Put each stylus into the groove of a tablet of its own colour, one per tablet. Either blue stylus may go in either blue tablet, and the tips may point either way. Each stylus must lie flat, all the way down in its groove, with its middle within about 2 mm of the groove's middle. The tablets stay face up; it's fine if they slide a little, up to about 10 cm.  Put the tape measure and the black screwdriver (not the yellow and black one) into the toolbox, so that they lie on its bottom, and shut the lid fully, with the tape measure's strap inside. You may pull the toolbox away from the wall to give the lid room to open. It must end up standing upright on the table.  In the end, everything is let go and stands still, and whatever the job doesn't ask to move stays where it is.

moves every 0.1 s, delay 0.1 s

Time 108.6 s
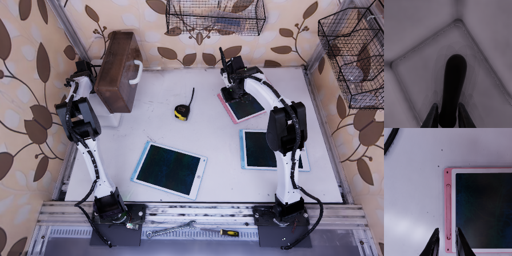C561 R534709403487594532593501536017 L390721426514587547582516446022

L499503500
L498501499
L498500500
hold
hold
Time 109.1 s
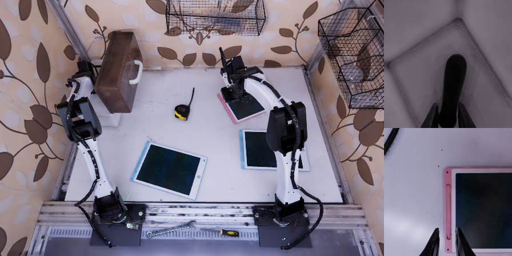C561 R534709403487594532593501536017 L390722426513587547583517446022

hold
L500500500500500500515
L500500500500500500515
L500500500500500500510
L500500499
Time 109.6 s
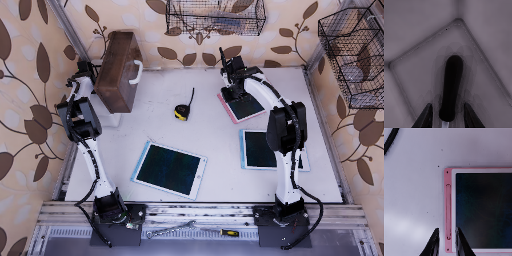C561 R534709403487594532593501536017 L390722426512587547583517446036

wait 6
L499484495
L499468492
L498448488
L497427487
L492406484505500502500
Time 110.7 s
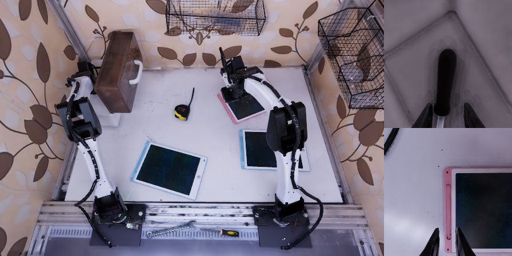C561 R534709403487594532593501536017 L391721423514589543583513446036

L489397479506499502500
L485399460506495502500
L483407445505491501500
L487419430503486499500
L490427425503483499500
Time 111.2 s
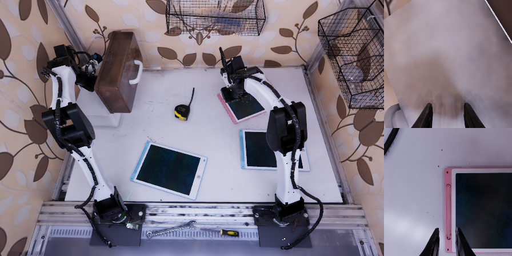C561 R534709403487594532593501536017 L385688412509586549586518452036

L499437424503480498500
L506443424503478497500
L520450425503478496500
L529454426503477495500
L545467432502481494500
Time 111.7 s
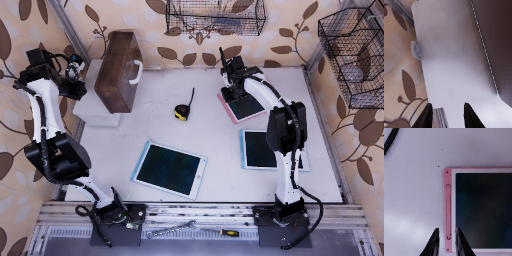C561 R534709403487594532593501536017 L387665383499584554595517475036

L558477439501485493500
L572494453498492492509
L576505464496497492509
L577515479494501493516
L577521489493504494512
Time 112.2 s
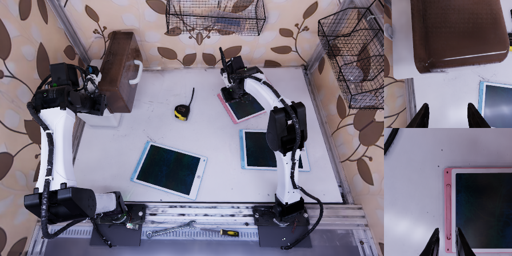C561 R534709403487594532593501536017 L415660363503584554598509481047

L573524502493504496518
L570526512493504497513
L566532526493502499518
L563535534493501500512
L559535542495499501515
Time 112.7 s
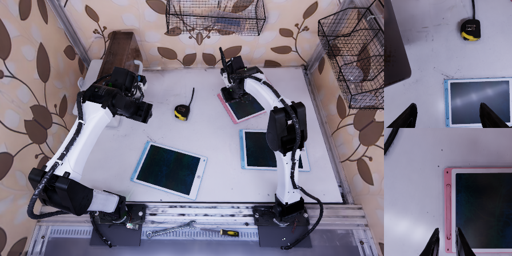C561 R534709403487594532593501536017 L448674363513592538594500466075

L557530549498498501509
L551532555499497501509
L547536557499497501505
L537541557499496502500
L530544555498496502500
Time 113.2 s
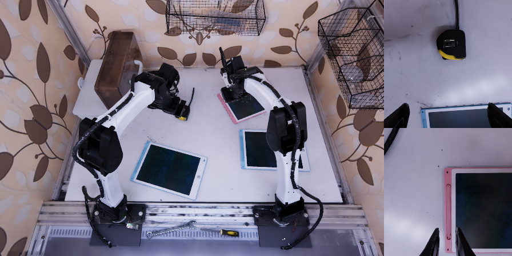C561 R534709403487594532593501536017 L471694380511596526593499464091

L519537544500497502500
L511531533
L503513517
L502499513503500500500
L502492510504500500500
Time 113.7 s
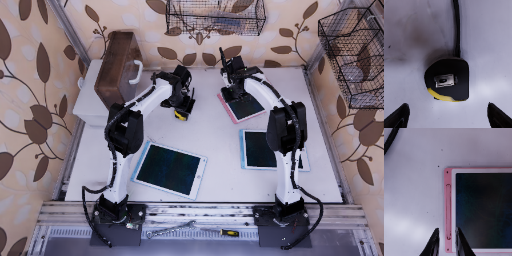C561 R534709403487594532593501536017 L478711392508597522594500466091

L502493509503500500500
L500496506
L499496505
L499497504
L498499502
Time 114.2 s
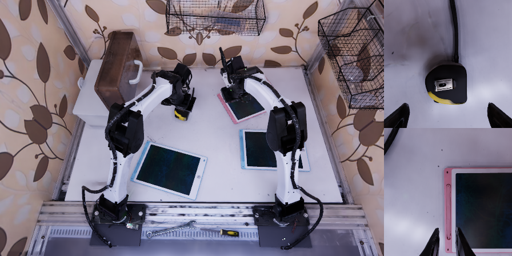C561 R534709403487594532593501536017 L479709394509597524594500466091

hold
L498502499
L499501499
hold
hold
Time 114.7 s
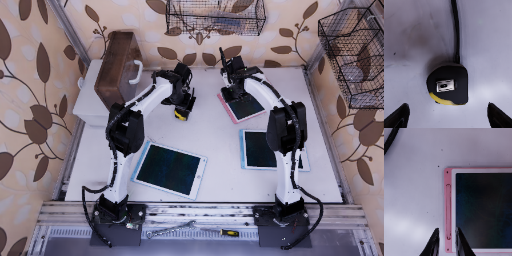C561 R534709403487594532593501536017 L479709394508597524594501467091

hold
L499511500500499500500
L499523501500497500500
L498534501500496500500
L497542500500494500500
L499538501500495500500
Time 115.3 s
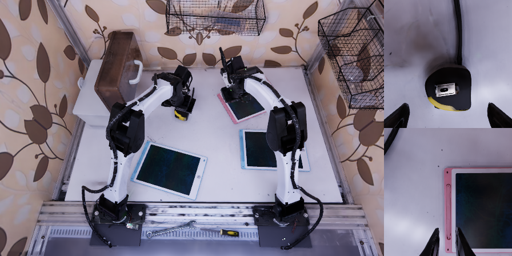C561 R534709403487594532593501536017 L478714394507597524595501468091

L501530504501496499500
L502517506502497499500
L501509504502498499500
L500506501
L499506500
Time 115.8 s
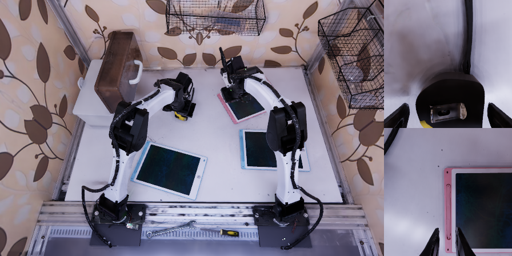C561 R534709403487594532593501536017 L478722395506597525595501470091

L499506498
L499506498
L499505498
L500503499
hold
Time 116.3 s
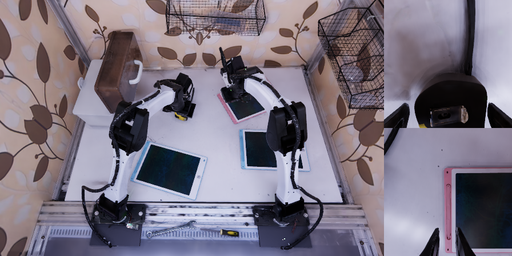C561 R534709403487594532593501536017 L478724395506597525596501471091

hold
L500501499500500500494
L500500499500500500494
L500500499500500500488
L500499500500500500488
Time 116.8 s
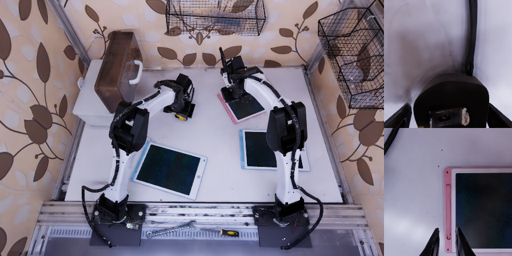C561 R534709403487594532593501536017 L478724395506597525596501471082

L500498500500500500488
L500499500500500500488
L500499500500500500488
L500499500500500500488
L500499500500500500494
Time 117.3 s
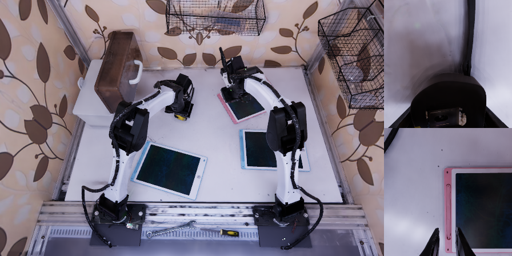C561 R534709403487594532593501536017 L478724395506597525596501472070

L500499500500500500494
L500499500500500500494
L500499500500500500504
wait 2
L500489500
L500479500
L499461498501500499500
L500445499
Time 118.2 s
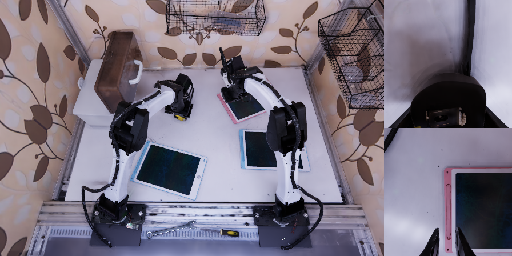C561 R534709403487594532593501536017 L477723394505597522596502472070

L498419497506501496500
L497395495509501494500
L491377491513501491500
L486372488515501490500
L477379483516501488500
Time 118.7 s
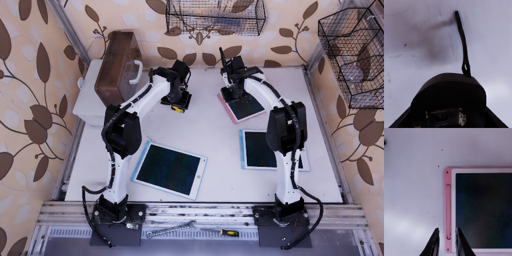C561 R534709403487594532593501536017 L476699392507596527596501472070

L471389480516501488500
L465398479518501488500
L462401480520501487500
L456404482524500487500
L450406483527499487500
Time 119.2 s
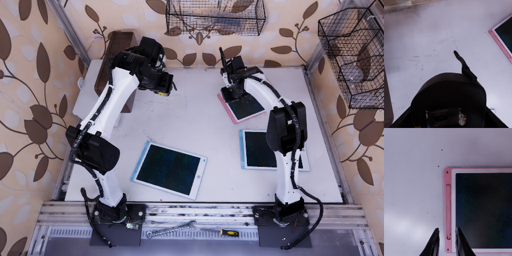C561 R534709403487594532593501536017 L461662386517588545597494476070

L442417486530497489500
L438426491531495490500
L432438500532493494500
L429444508533492497500
L426455518530491501500
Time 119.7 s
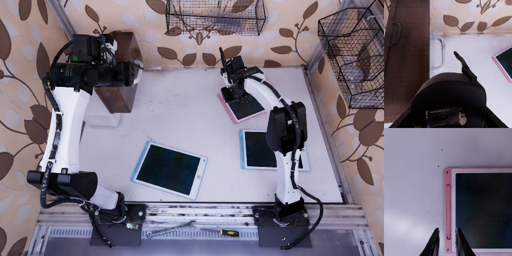C561 R534709403487594532593501536017 L431640380515571569599489490070

L425461524528491504500
L427473534522492507500
L429485540516494509500
L439504552507499509500
L447518559500502508500
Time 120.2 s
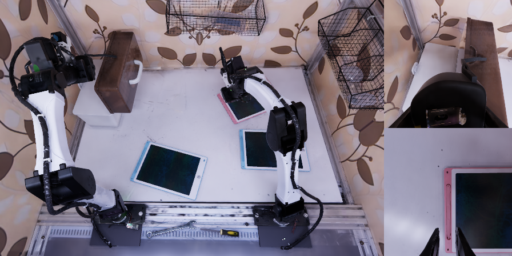C561 R534709403487594532593501536017 L398641388496563578599492511070

L464525563496507507500
L477530561494510506500
L493538556491512505500
L504546552489514504500
L513553544491513503500
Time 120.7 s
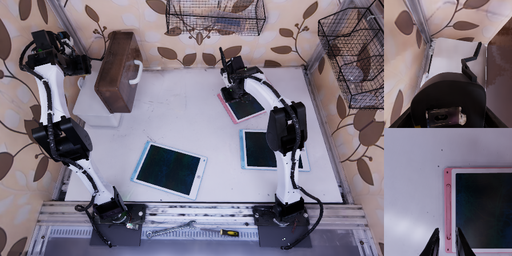C561 R534709403487594532593501536017 L383663411496576565600497509070

L521557537492513503500
L518547523497510503500
L510534519502508503500
L502512515506505503500
L497492517510503503500
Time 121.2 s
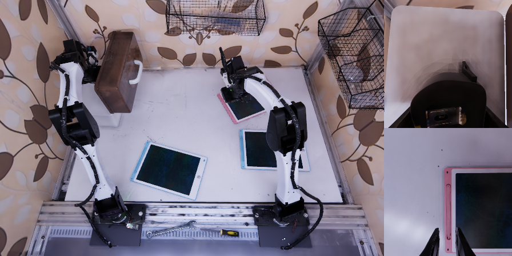C561 R534709403487594532593501536017 L391692419504588548600497497070

L496481518512503503500
L497482515510503503500
L498484512509503503500
L498485511508503502500
L499485509507502502500
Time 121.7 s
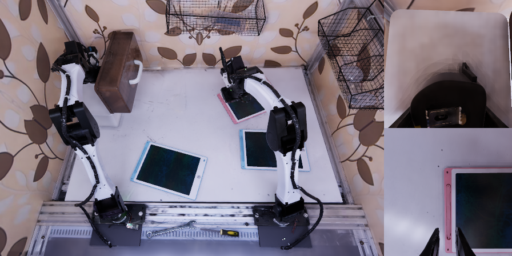C561 R534709403487594532593501536017 L390691422503585553600499496070

L500486506506502501500
L500488504504501500500
L501490502503501500500
L501491500
L501491500
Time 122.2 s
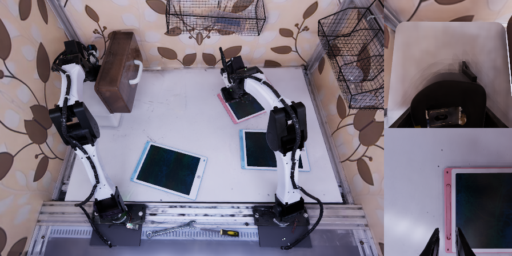C561 R534709403487594532593501536017 L390690424502583555600501495070

L501492499
L500492499
L500493499
L500495499
hold
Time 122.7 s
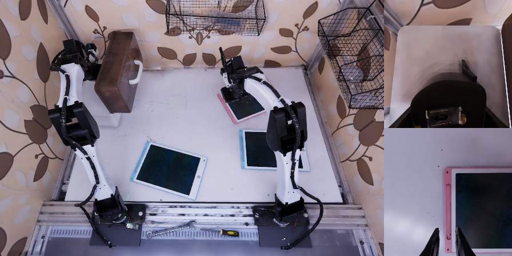C561 R534709403487594532593501536017 L390688424503582557600501494070

hold
L500502500
L500502500
L500502500
L500502500
L500502500
L500502500
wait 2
L500510493498500500500
L499518486497500500500
L499531479496500500500
L498536477496500500500
L497535479498500501500
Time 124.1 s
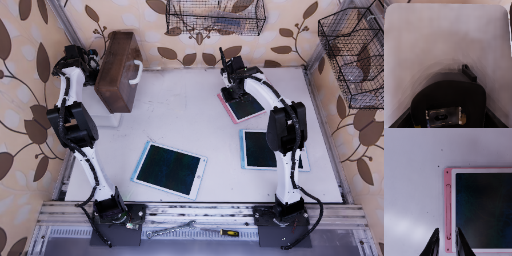C561 R534709403487594532593501536017 L391695418504585552600499495070

L496532482499500502500
L496529481498501503500
L496527479496501503500
L495525477492501504500
L495526474488500504500
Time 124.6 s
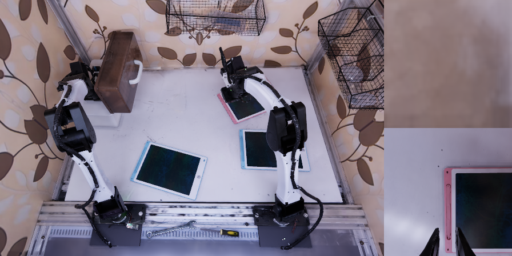C561 R534709403487594532593501536017 L390709409505589545600497494070

L495525473486500504500
L496531469483500503500
L497536469482500502500
L498541470482500502500
L498538475485500501500
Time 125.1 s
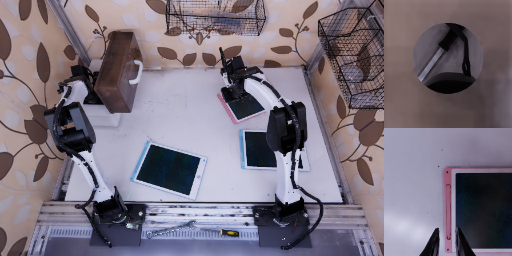C561 R534709403487594532593501536017 L389712404502593537600500494070

L499536478487500501500
L500532480489500500500
L500528482490500500500
L500527484490500500500
L500525485491500500500
